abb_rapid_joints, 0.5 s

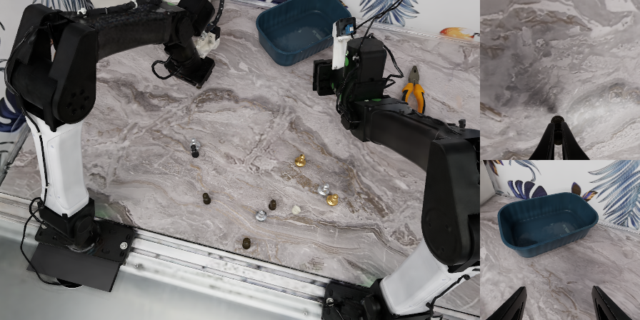R joints 22 104 60 17 4 -2, 482 -123 129, 83 26 -49, 33 -94 7, 66. L joints -17 119 87 -46 0 0, 424 186 38, 19 -6 -98, -27 -96 0, 10. Camera -49 -50 722, 39 11 -92, 25 -97 -1
T_ROB_R: MoveAbsJ [22.3,104.4,59.6,16.6,4.3,-2.4], vmax, fine, tool0;
T_ROB_R: g_MoveTo 65.8;
T_ROB_L: MoveAbsJ [-16.6,119.2,87.4,-45.8,0.0,-0.1], vmax, fine, tool0;
T_ROB_L: g_MoveTo 9.7;

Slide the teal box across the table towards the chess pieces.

T_ROB_R: MoveAbsJ [26.3,117.9,82.1,3.8,-2.7,-9.1], vmax, fine, tool0;
T_ROB_R: g_MoveTo 54.0;
T_ROB_L: MoveAbsJ [-17.4,112.2,91.3,-55.3,-0.5,-2.3], vmax, fine, tool0;
T_ROB_L: g_MoveTo 0.0;
